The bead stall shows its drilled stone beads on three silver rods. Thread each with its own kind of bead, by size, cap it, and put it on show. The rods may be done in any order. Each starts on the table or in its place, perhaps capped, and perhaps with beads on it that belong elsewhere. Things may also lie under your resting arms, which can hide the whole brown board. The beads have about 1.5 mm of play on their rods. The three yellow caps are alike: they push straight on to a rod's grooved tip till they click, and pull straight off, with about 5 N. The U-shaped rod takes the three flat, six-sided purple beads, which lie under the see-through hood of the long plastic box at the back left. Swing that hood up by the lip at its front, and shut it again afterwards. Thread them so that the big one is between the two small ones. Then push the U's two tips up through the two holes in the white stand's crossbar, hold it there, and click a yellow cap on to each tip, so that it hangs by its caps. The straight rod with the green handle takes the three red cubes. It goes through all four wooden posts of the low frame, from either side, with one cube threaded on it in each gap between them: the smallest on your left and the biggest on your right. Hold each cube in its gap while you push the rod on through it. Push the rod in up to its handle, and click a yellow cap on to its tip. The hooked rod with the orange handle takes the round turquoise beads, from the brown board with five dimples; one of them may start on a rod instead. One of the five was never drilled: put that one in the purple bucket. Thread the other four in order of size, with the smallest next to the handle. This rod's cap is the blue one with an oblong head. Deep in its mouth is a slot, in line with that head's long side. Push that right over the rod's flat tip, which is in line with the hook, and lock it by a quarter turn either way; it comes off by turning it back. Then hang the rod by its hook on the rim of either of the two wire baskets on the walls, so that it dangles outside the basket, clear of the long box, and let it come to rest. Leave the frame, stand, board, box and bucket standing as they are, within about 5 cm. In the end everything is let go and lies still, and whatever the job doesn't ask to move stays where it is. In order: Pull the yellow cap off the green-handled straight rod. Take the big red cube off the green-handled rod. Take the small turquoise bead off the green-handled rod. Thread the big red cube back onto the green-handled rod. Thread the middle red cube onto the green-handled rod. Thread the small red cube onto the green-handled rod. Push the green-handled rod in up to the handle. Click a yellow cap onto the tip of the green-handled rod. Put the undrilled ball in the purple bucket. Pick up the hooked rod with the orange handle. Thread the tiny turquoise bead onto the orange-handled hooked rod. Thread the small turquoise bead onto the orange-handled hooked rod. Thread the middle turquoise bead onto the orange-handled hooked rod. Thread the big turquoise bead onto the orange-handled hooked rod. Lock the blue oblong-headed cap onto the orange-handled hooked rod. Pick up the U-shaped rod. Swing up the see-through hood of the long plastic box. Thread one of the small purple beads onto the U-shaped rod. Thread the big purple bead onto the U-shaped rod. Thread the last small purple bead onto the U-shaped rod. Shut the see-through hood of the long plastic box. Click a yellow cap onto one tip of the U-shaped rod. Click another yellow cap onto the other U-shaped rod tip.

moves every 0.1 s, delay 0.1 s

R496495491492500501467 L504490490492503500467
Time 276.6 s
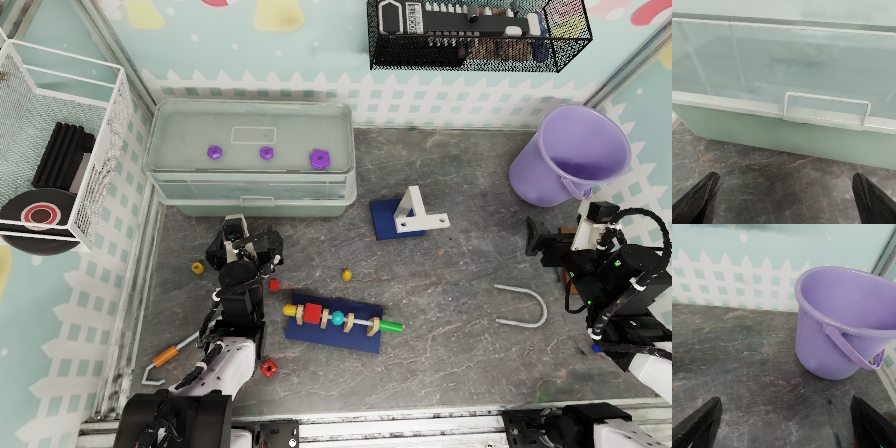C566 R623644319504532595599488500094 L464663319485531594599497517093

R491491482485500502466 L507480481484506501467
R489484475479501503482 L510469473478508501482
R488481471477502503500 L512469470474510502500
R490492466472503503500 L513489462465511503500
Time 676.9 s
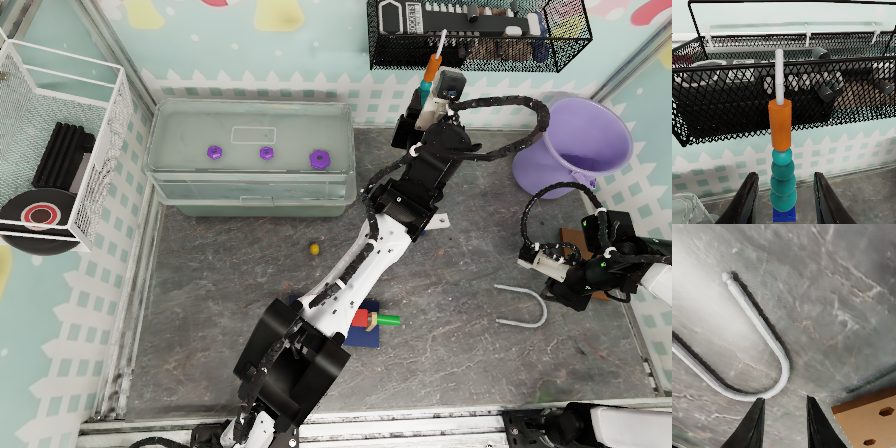C566 R631676288499600502563499578028 L550605358518502598598501482036

L495484488504499497500
L496485491504499497500
L497486493504500497500
L496487494503500498500
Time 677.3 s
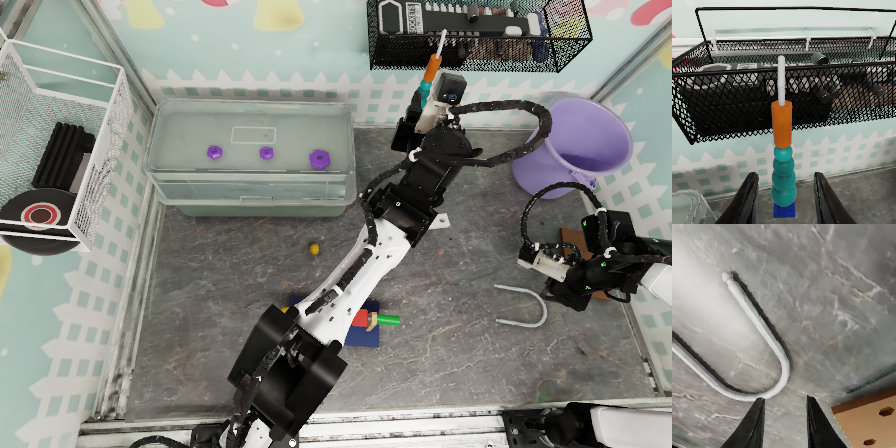C566 R631676288499600502563499578028 L549604356518501598598500482036

L496487494503500498500
L496486494503500498500
L497487495503500498500
L498490497502500498500
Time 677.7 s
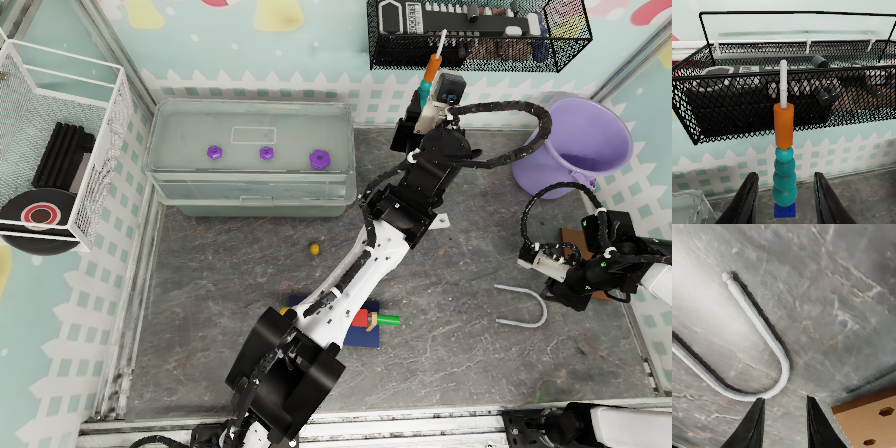C566 R631676288499600502563499578028 L548602355518500598598500482036

L499497499
L501503500
L501505501
L501504500
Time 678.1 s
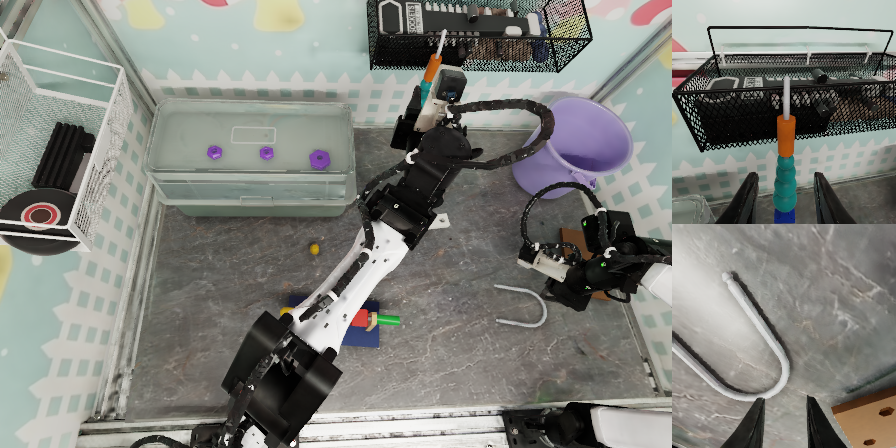C566 R631676288499600502563499578028 L548599354518497598598498482036

L501503500
L501503501
L500503501
L500503501
L500503501
L500503501
L500503501
L500503501
L500503501
L500503501
L500503501
L500502501
L501502500
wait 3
R500508501
R500515501
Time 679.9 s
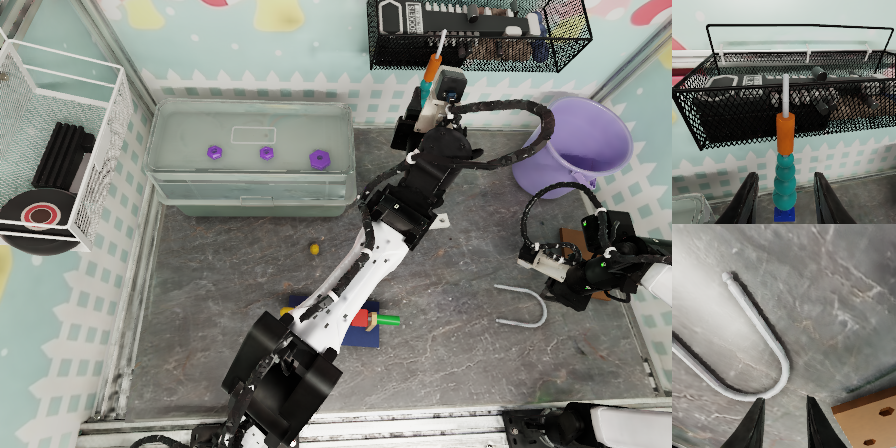C566 R631676288499600502563499578028 L548600354518498598598499482036

R501519502
R501520502
R501515504
R500513503
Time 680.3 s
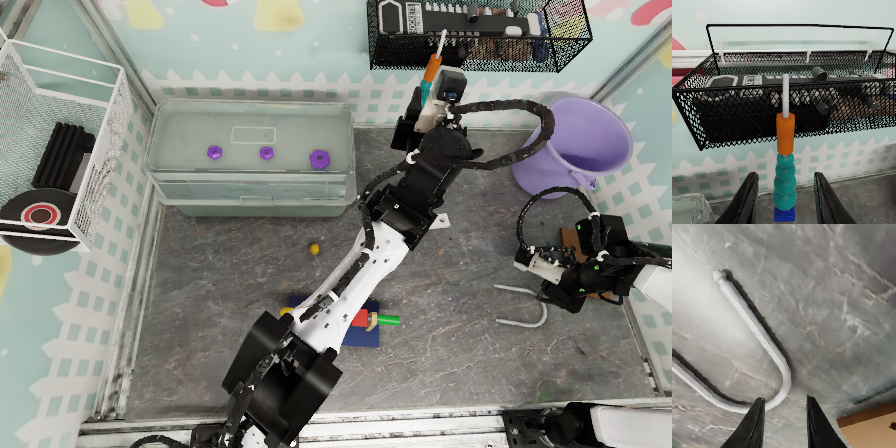C566 R631681288499600501562499578028 L548600354518498598598499482036

R500512503
R500513502
R500514501
R500514502
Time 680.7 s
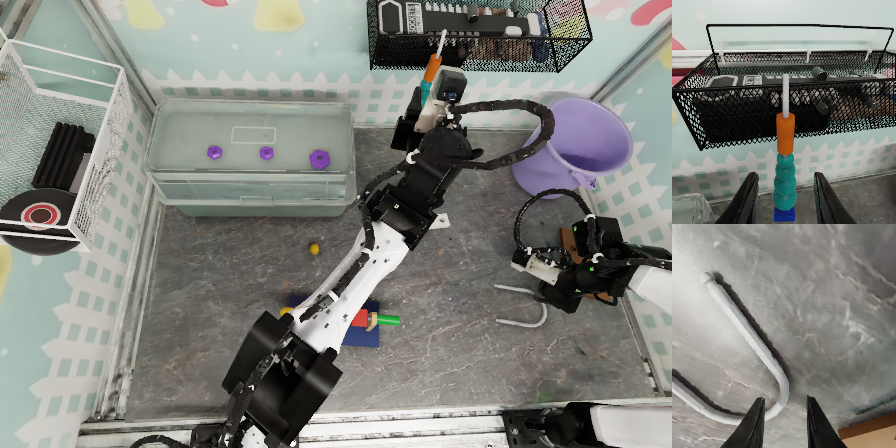C566 R631683288499600502562499578028 L548600354518498598598499482036

R500513501
R500510501
R500507501
R500505501
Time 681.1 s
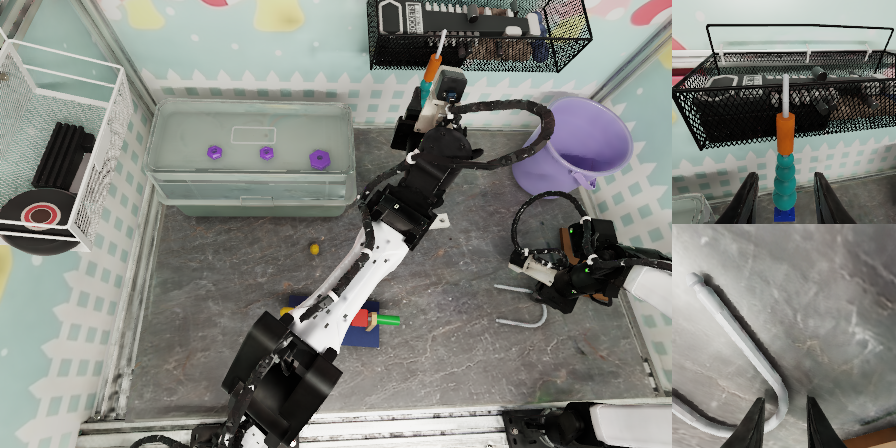C566 R631685289500600502562498578028 L548600354518498598598499482036

R500505500
R500505499
R500505499
R500504499
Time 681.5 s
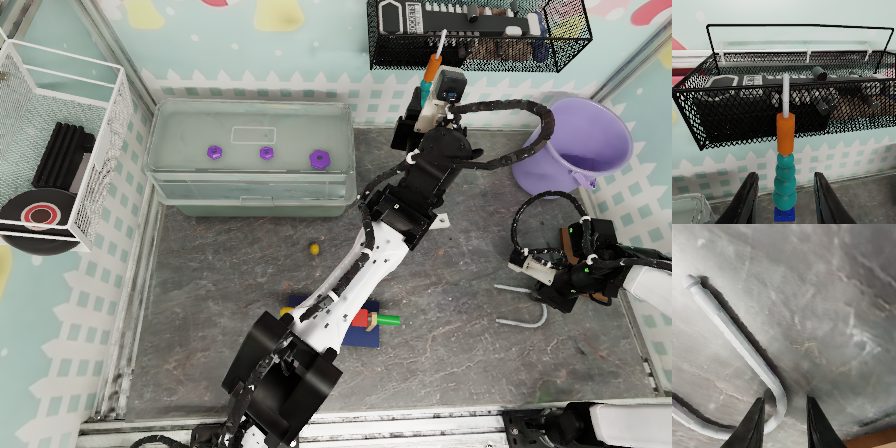C566 R631686289500600503562498578028 L548600354518498598598499482036

R500503499
hold
hold
hold
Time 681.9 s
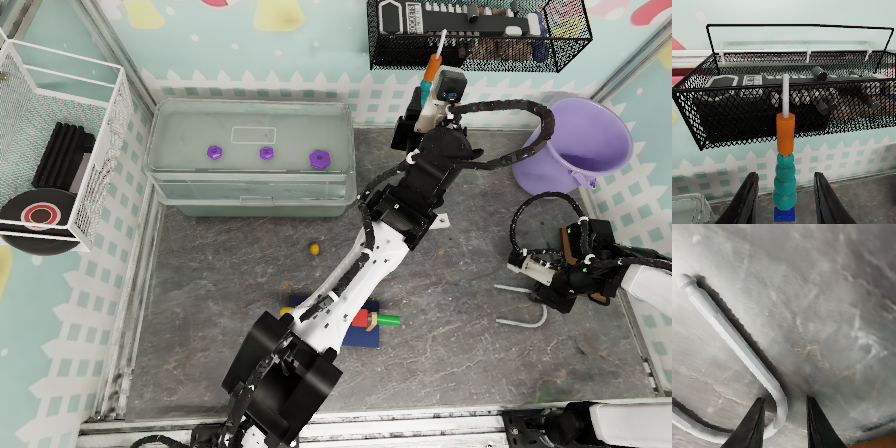C566 R631687289499600502562499578028 L548600354518498598598499482036

hold
R500500500499501500472 L502504492493502497500
R500500500499501500472 L504508484486504494500
R500499500499501500489 L505510476479506491492
R500499500500501500493 L503502469477508489492
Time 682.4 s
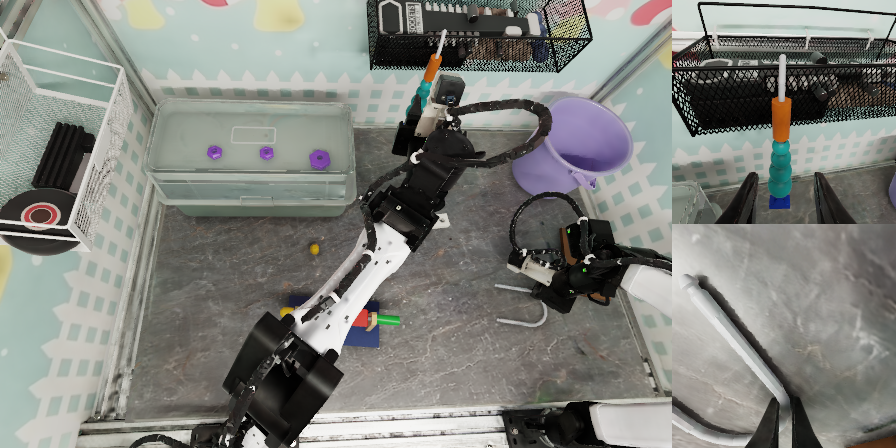C566 R631687289499600501562499578007 L549605353519506598598495481035

R500499500500501500493 L500492464477508487495
R500499500500500500493 L499486462477508485500
L500486461477508485500
L501491460476508485500
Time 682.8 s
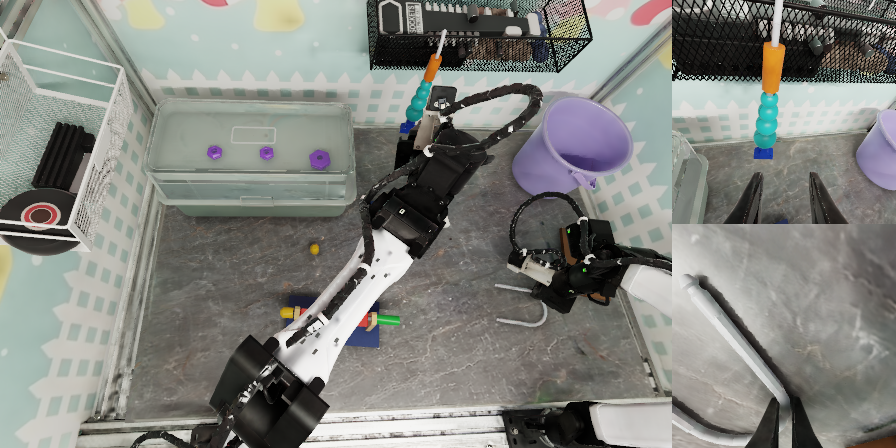C566 R631687289499600502563499578007 L551610345527528592596481478029

R500484500 L502495459475508486500
R500470499 L502497458475508486500
R499463501505500504493 L501496457475508486500
R499462502512500507493 L501494456475509485500
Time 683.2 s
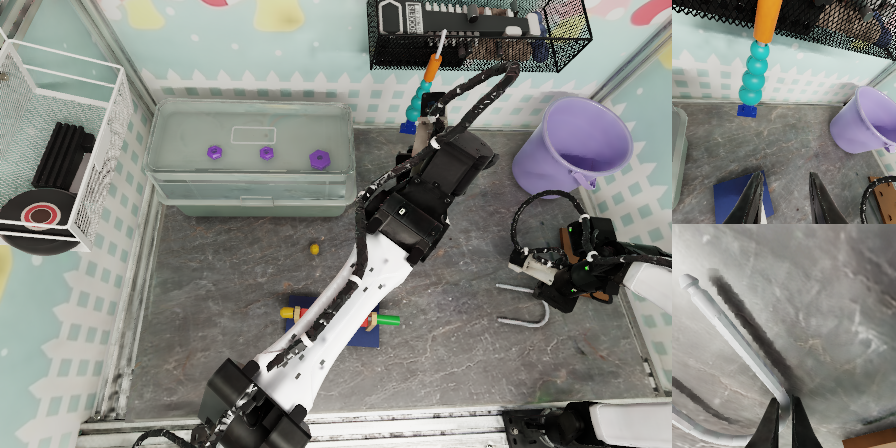C566 R631684289499600500563501578007 L553614335537546581591464479029

R494466501518499511493 L501491456475509485500
R491470502520498513493 L501489457476508485500
R484472503522496514493 L501489457476508485500
R481471508524495515493 L500490457476508485500
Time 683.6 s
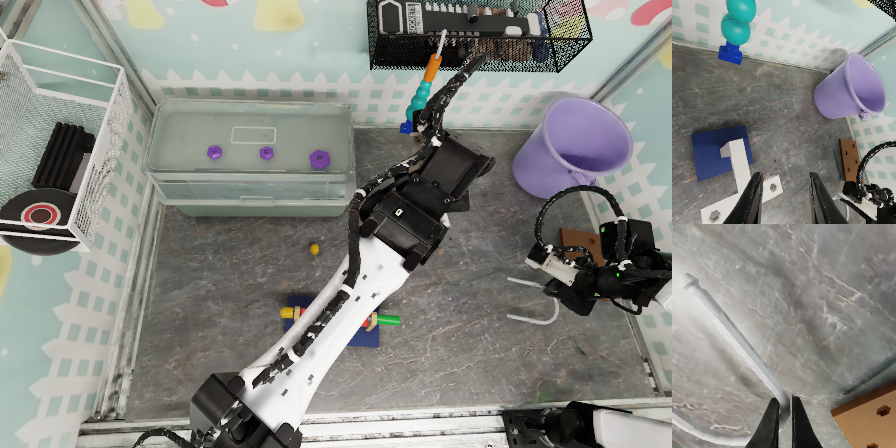C566 R630674288490598515565495576007 L555618324548560564585449484029

R478467512526495515493 L499489458475508485500
R476464514527496515493 L499488460475507485500
R472462515527495515493 L499487461476507485500
R469460515527495515493 L500487461476508484500
